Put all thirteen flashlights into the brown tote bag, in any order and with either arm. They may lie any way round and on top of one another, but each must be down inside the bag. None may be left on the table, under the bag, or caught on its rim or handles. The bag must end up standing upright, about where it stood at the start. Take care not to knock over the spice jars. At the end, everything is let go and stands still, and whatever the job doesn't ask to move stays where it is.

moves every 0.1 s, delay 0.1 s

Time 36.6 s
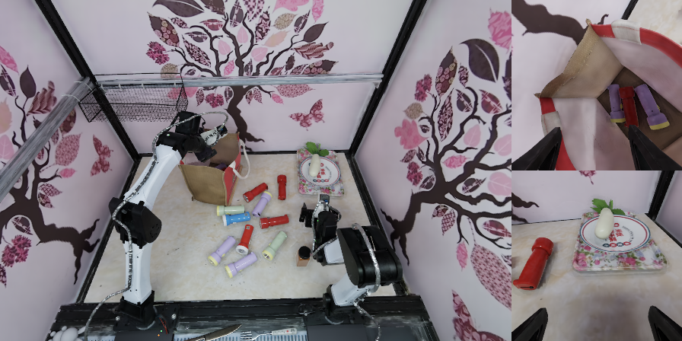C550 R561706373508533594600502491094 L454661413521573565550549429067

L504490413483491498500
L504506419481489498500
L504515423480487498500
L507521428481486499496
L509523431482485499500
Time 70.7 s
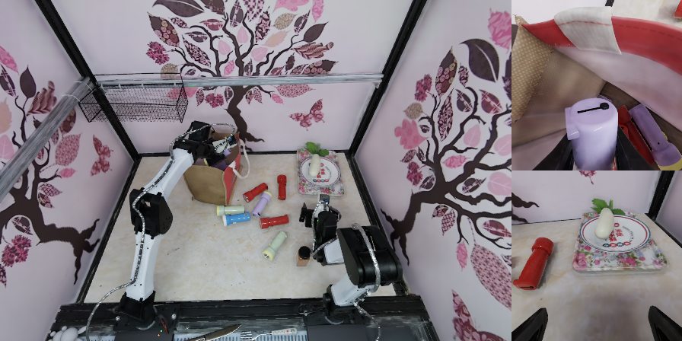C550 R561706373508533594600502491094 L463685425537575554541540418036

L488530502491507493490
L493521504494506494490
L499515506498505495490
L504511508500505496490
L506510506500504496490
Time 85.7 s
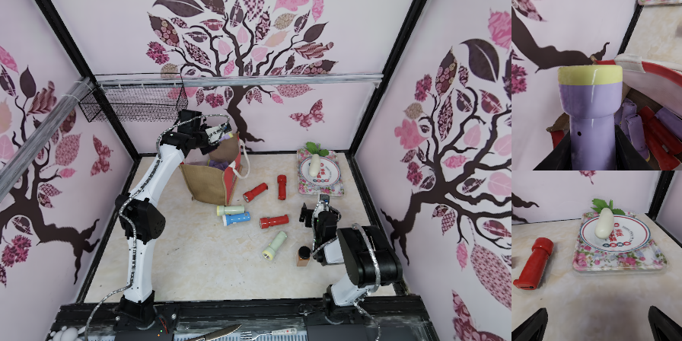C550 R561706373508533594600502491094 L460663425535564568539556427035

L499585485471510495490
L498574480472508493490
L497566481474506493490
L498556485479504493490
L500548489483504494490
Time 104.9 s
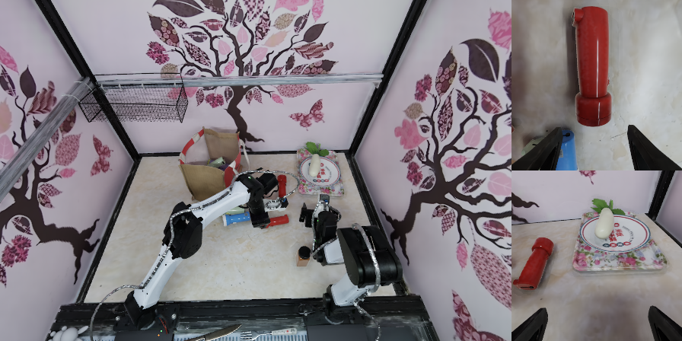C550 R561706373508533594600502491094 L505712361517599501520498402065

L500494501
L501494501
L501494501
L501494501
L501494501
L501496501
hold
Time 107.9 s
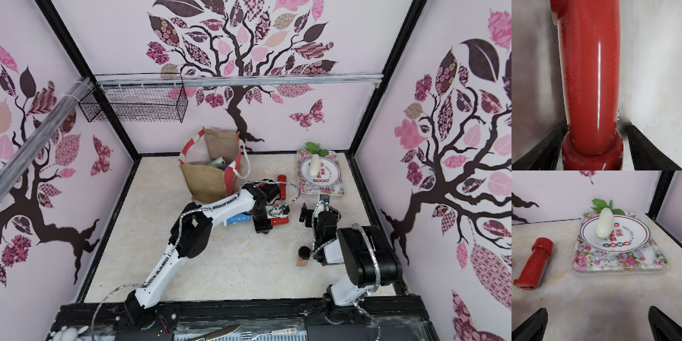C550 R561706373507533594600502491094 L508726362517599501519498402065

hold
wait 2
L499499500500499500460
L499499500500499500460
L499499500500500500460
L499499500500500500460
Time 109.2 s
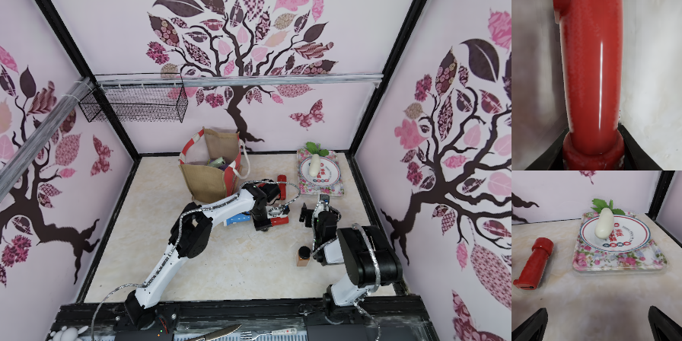C550 R561706373507533594600502491094 L508726361516599501519498402044

L485427517510513499490
L485408530517515494490
L480395540523515491490
L476392545527515490490
L475395545530515490490
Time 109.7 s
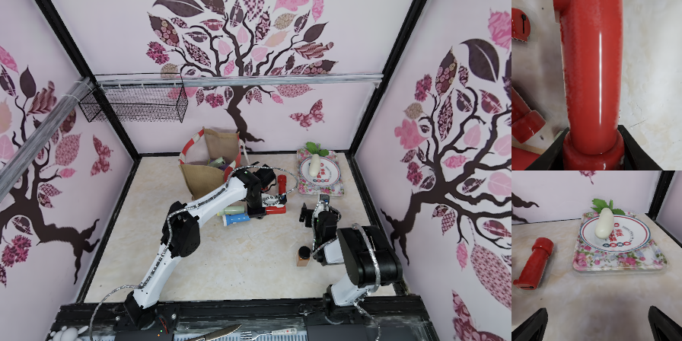C550 R561706373507533594600502491094 L503703368518598511506510401044

L476400544531515491490
L476403547534514492490
L476401552537512492490
L470404556539508492490
L465405559539504493490
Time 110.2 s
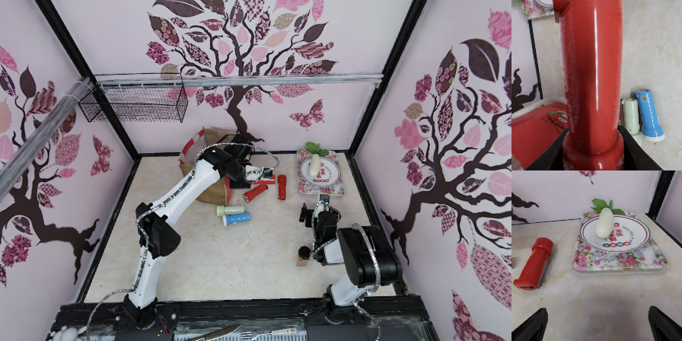C550 R561706373507533594600502491094 L490669387530585543495546411044

L456419564536500494490
L450432567533496496490
L444451570529495497490
L442461571526494498490
L440481569522494503490
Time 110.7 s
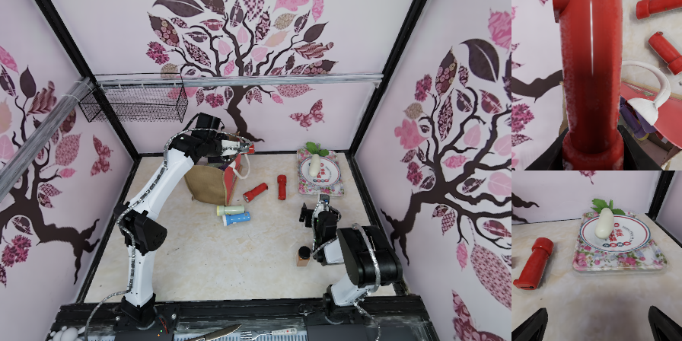C550 R561706373507533594600502491094 L468653410528567569502571429044

L440502567517494507490
L454534554507498512490
L465556542499502515490
L484571523490508513490
L497578509484512509490
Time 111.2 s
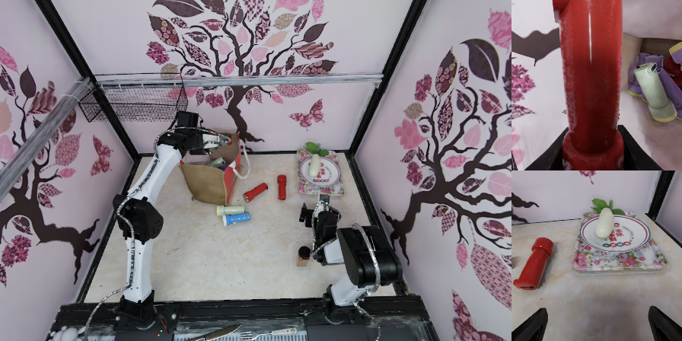C550 R561706373507533594600502491094 L449666426515568571498572431044

L502575501481513504490
L502569497481512500490
L499553500486509498490
L498543501489507497490
L501532505494505497490
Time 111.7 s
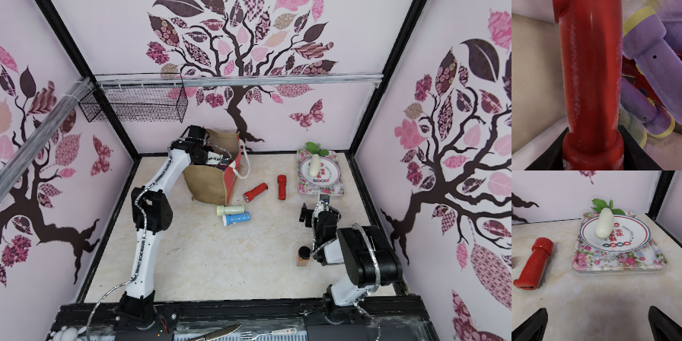C550 R561706373507533594600502491094 L448697426516585550485552416044

L503529507495504497490
L504533504495503498490
L504532504495503498490
L501526501496502499490
L501526501496502499490
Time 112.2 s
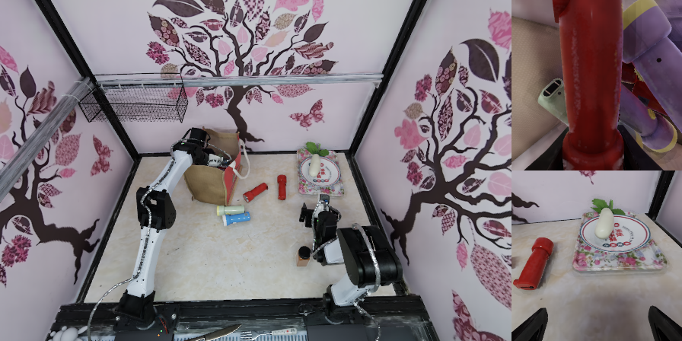C550 R561706373507533594600502491094 L448702428518586547484550415044

L501525501496502499490
L501525501496502499490
L501525501496502499490
L501525501496502499490
L500524500496502499490
L500525500496502499490
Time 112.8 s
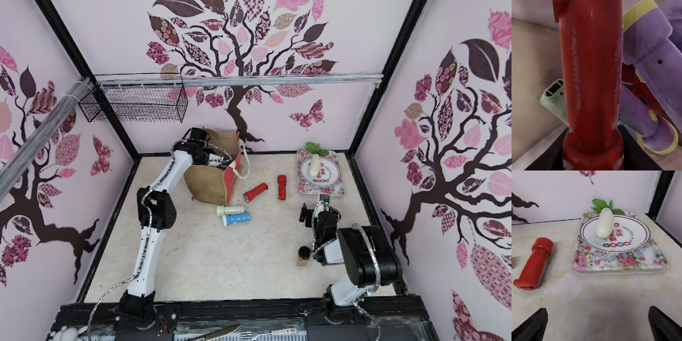C550 R561706373507533594600502491094 L449702428519586547484550415044

L500524500496502499490
L500509501499501498526
L500493502502501498526
L500494502501501498523
L500490503502501498500
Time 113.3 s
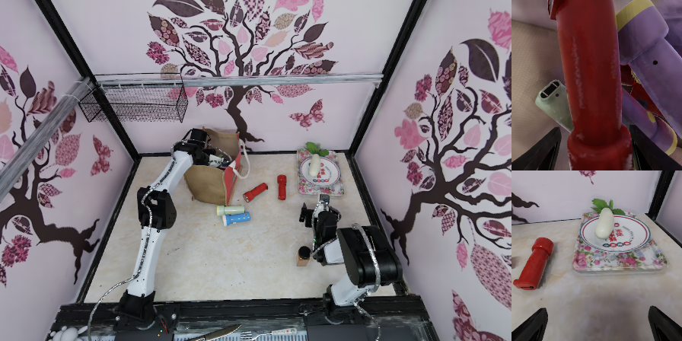C550 R561706373507533594600502491094 L449703427519587546483549414068

L499483503503499497500
L498479502504497496500
L496457508509486491500
L493433514515476486500
L499399521524469481500
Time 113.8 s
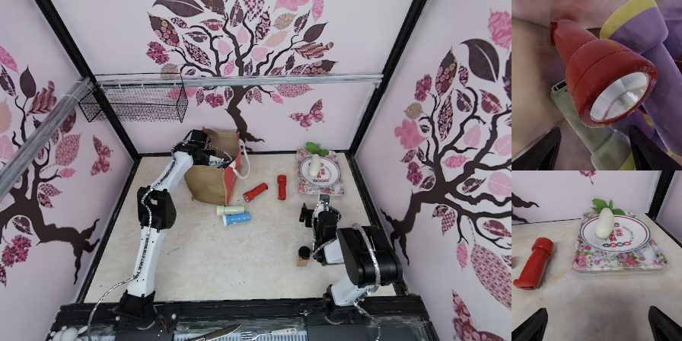C550 R561706373507533594600502491094 L448704427518587546489548413068

L505375525532466477500
L515372517533472477500
L525381506531478479500
L536397492526482479500
L540408482521482478500
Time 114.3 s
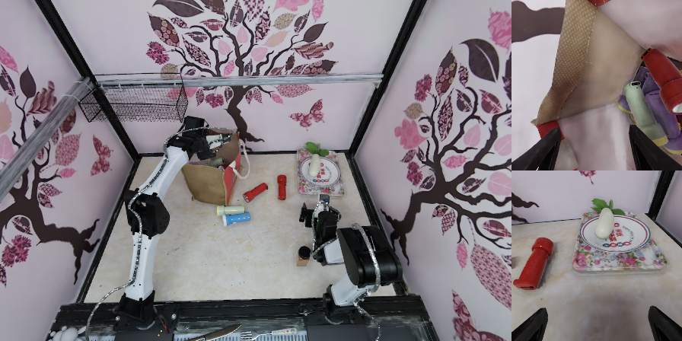C550 R561706373507533594600502491094 L454668431516564575530570435068

L546419473517483474500
L550423467515482472500
L557445465512483471500
L562464465509484470500
L561491468504484469500
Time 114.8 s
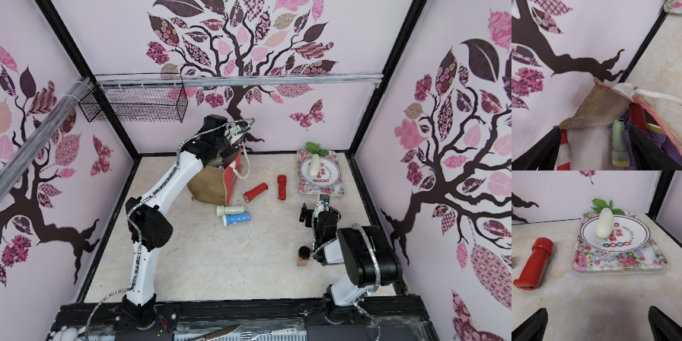C550 R561706373507533594600502491094 L480654418519552583556564447068

L558507473501484468500
L550518477499481464500
L547525480497478461500
L543536483494474458494
L542545486492471455494
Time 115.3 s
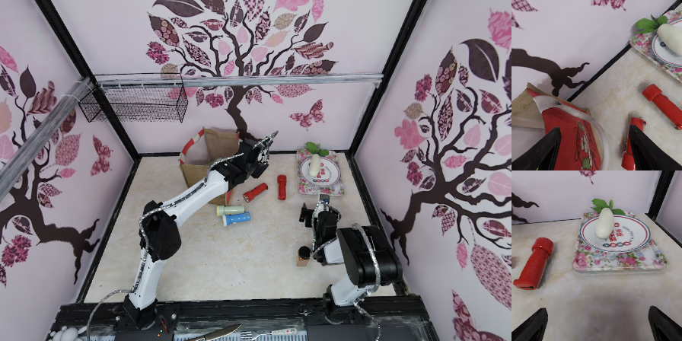C550 R561706373507533594600502491094 L502669405523554581579539452068

L540556490491469454493
L537562491490467453500
L535563493492471459500
L534561494494475465500
L528551499497482475500
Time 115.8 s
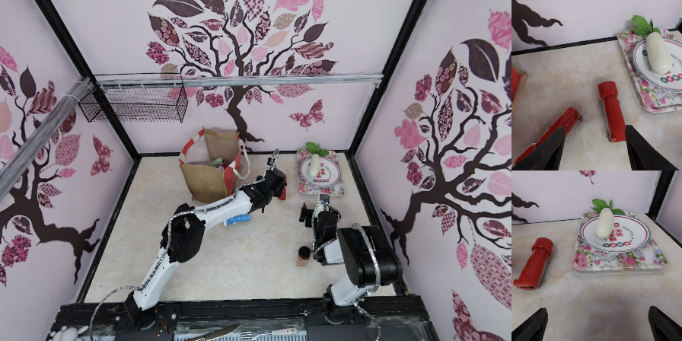C550 R561706373507533594600502491094 L518698397522557579597492479060

L523543505499487483500
L515520512502491488500
L512500516505493491500
L508485515507495492500
L507480513507496494500
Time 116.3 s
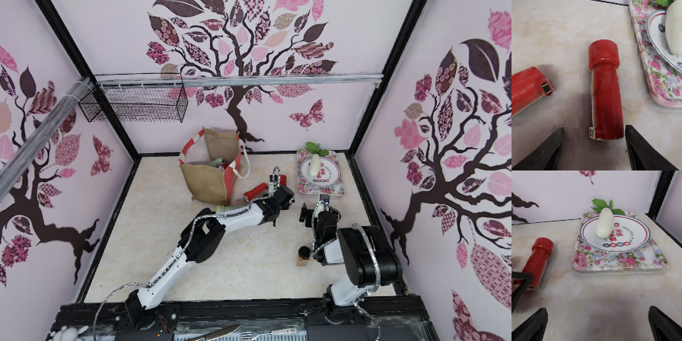C550 R561706373507533594600502491094 L525719395521561577597479491060

L503483510506496495500
L502485509505497497500
L502486508505497497500
L502486508505497497500
L501488507504497498500
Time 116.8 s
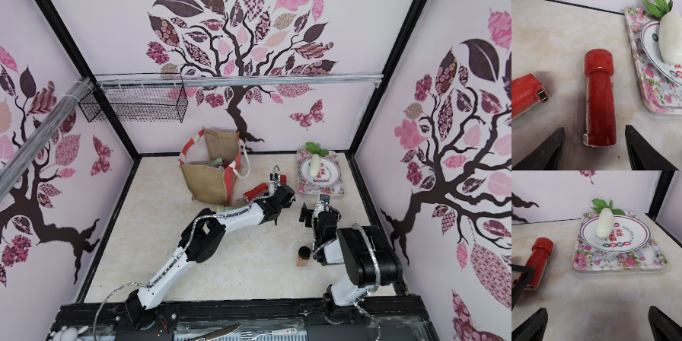C550 R561706373507533594600502491094 L526716397521558578597476491060

L501492505503498498500
L500498503
L499502501
L499503500
L499503499
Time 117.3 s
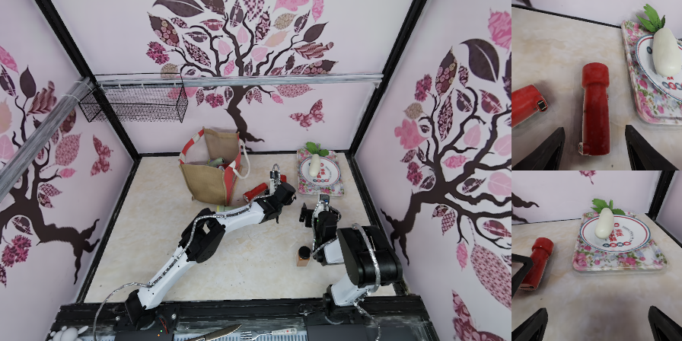C550 R561706373507533594600502491094 L527713398521555581596474492060

L499502500
L499502500
L499502500
L499502499
L499502499
L499502499
hold
L499502499
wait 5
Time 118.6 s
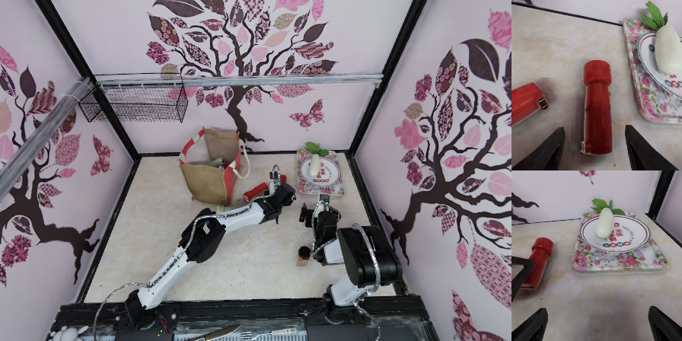C550 R561706373507533594600502491094 L526715398521555581597475493060

hold
L504506505
L508514509
L511523516500499500500
L511529520
L507525519
L503520515
L501510509
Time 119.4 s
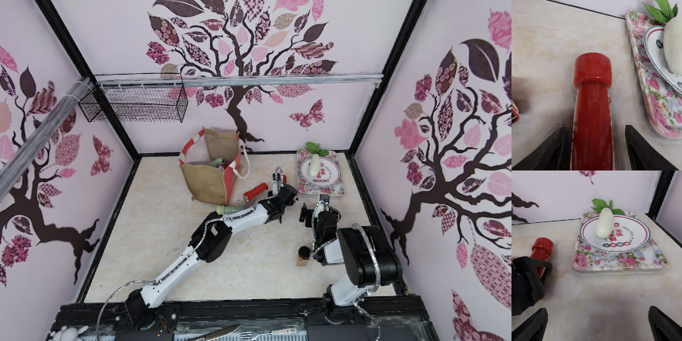C550 R561706373507533594600502491094 L531723404521554582596473493060

L499511504498501503500
L498511500497501504500
L498510499497501504500
L498510499497501503500
L498511498497501503500
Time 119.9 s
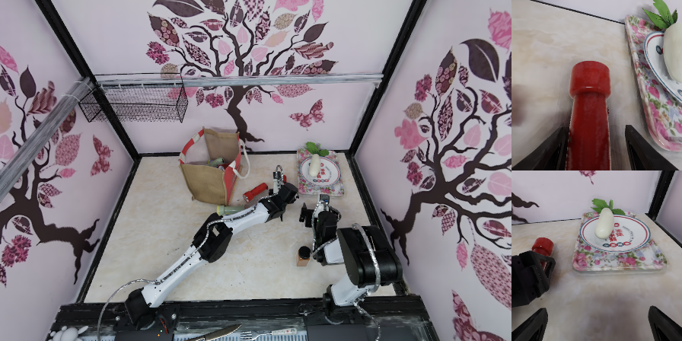C550 R561706373507533594600502491094 L531723407521553582596472494060

L498511498497501503500
L498510498497501503500
L497510498497501503500
L498510498497501503500
L497510498498501503500
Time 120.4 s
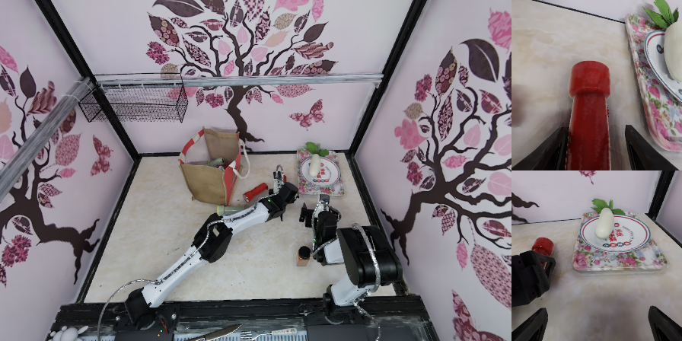C550 R561706373507533594600502492094 L531723407520554582596473494060

L498509498498501502500
L497509498
L497509498
L497509498498500501460
L497509498498500501460
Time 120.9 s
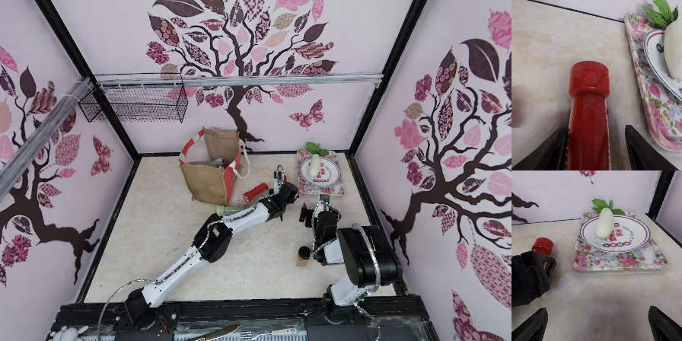C550 R561706373507533594600502492094 L531724407520554582596474493051

L499506497498500501460
L500506496498500501464
L500505496498500501464
L500505496499500501464
L501496494499502501490
L502486491500503502490
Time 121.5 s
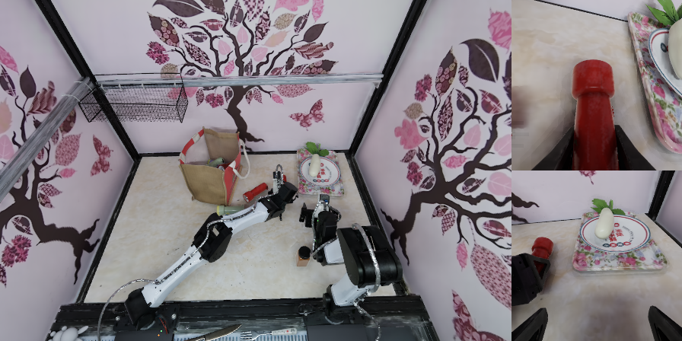C550 R561706373507533594600502492094 L530724407520554582596474494037

L499478477495514512490
L497470466491525522490
L487443469490536526490
L482417477492542525490
L473392492498543519490
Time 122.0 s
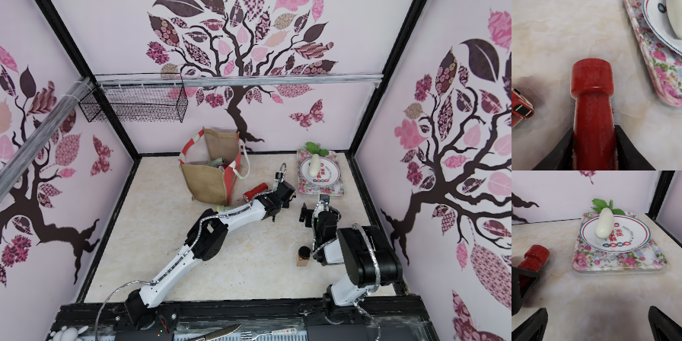C550 R561706373507533594600502492094 L526723398523569569596493474037

L467368507507541512490
L463353516517537507490
L465345518524536504490
L467344518532533504490
L467346518536531504490
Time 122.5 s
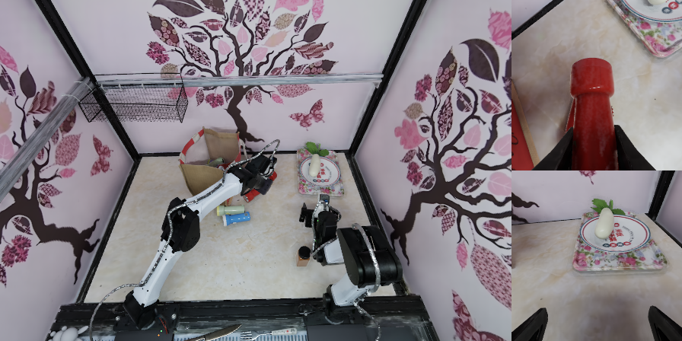C550 R561706373507533594600502492094 L508697399532580550576510436037

L459355521540527505490
L453359526542523505490
L444373531540518504490
L439384534538514504490
L441409533531512501490
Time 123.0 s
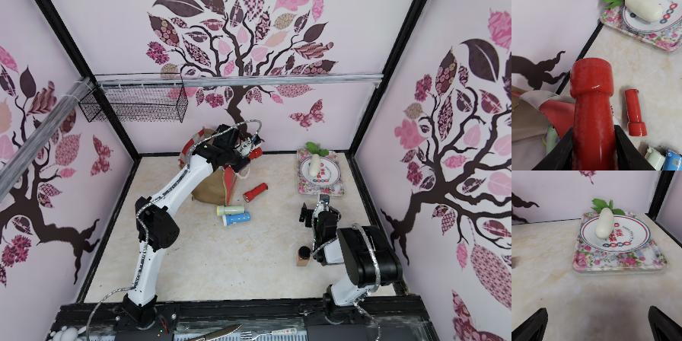C550 R561706373507533594600502492094 L487668409538571559554535423037

L444428530525512499490
L455458526515510496490
L463483525508508495490
L476511523500506494490
L486536523495504494490
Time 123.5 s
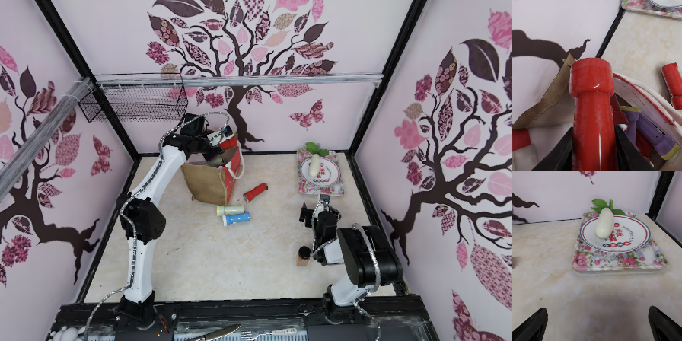C550 R561706373507533594600502492094 L461671420541571557548536420037

L494542521494503494490
L498535520496502495490
L502515521501501495490
L505501522505501495490
L506503520505501497490
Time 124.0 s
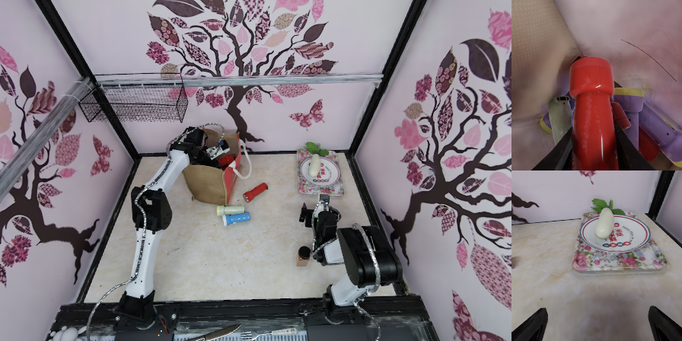C550 R561706373507533594600502492094 L457697423543580542549518415037

L508511517504501498490
L509514518505500499490
L509518520506500500490
L510516520506500501490
L510515519507500501490
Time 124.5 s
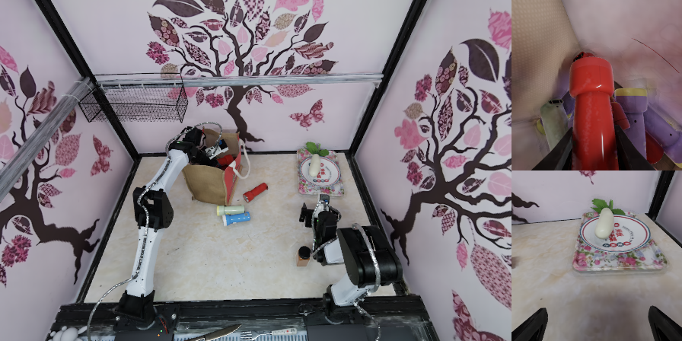C550 R561706373507533594600502492094 L456698425546580539549514414037

L509514517506499502490
L508512515506499502490
L508509515507499503490
L508509516507499503490
L508508516507499503490
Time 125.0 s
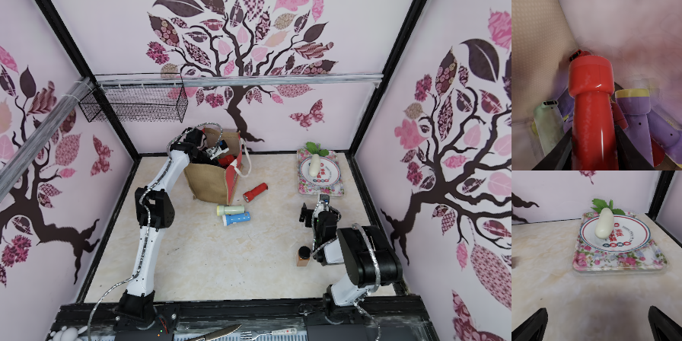C550 R561706373507533594600502492094 L457700425547579538549513413037

L507508516507499503490
L508495516509499502526
L508483516512499502526
L508483516512499502523
L508476516512500501500
L506461519516498499500
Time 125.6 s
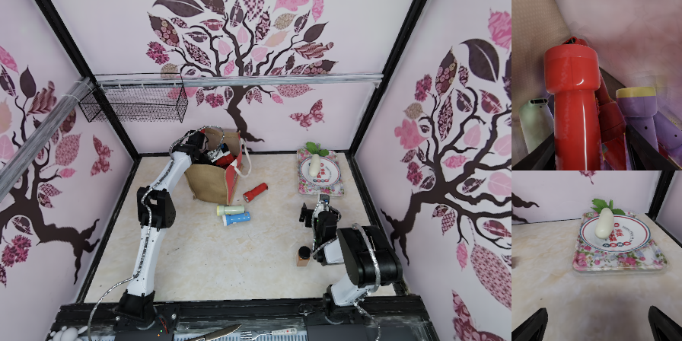C550 R561706373507533594600502492094 L457704424545582536549512413061

L503453519517497499500
L501430523522491498500
L497404528528484498500
L507373527535483496500
L519349525542484495500
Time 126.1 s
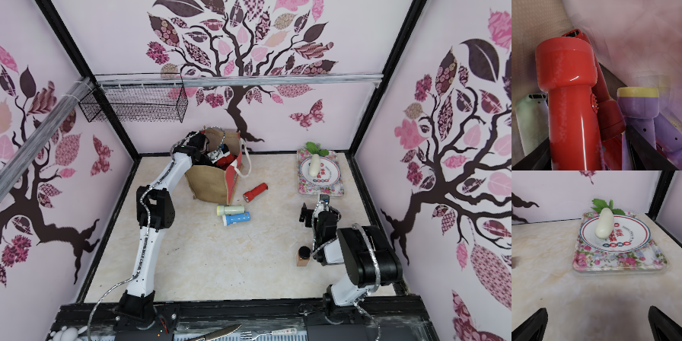C550 R561706373507533594600502492094 L456704424541582540555513417061

L530341514543488494500
L534347501540492494500
L533370486532494497500
L529389476526494501500
L535419467520496507500
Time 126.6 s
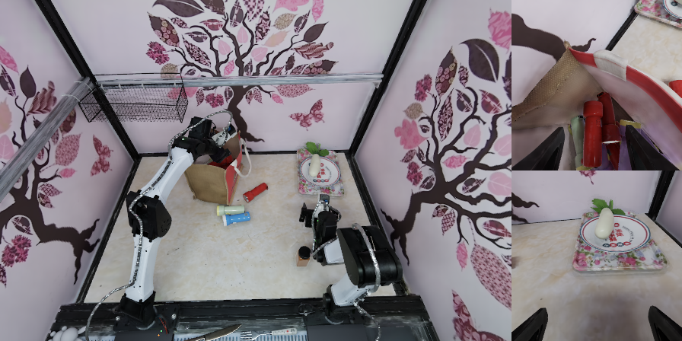C550 R561706373507533594600502492094 L469670423537567564561534428061

L542441460515498512500
L547468457511499515500
L546486459508499516500
L542502464505496513500
L538514470503493510500
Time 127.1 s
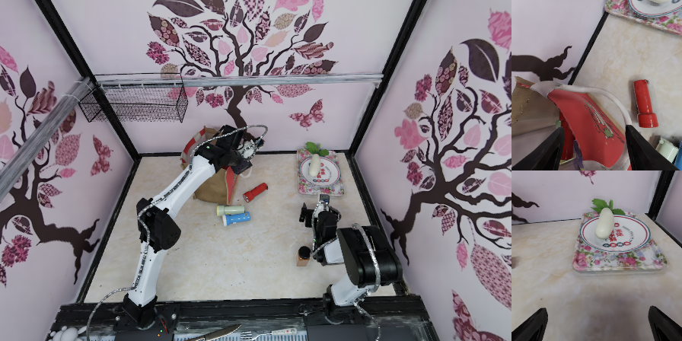C550 R561706373507533594600502492094 L490670404527574562548545425061

L534534477499489505500
L530550480495486502500
L518554490494485499500
L510550499495485497500
L501535513499486496500
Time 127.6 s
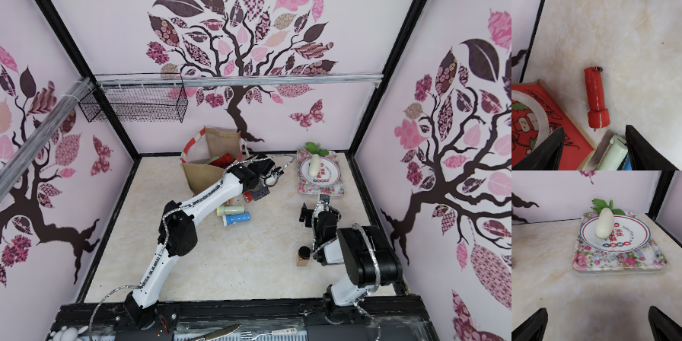C550 R561706373507533594600502492094 L502698389512587548546538420061

L497524524503488495500
L497507528506491495500
L499495528509494494500
L506481525511496493500
L512472522512498492500
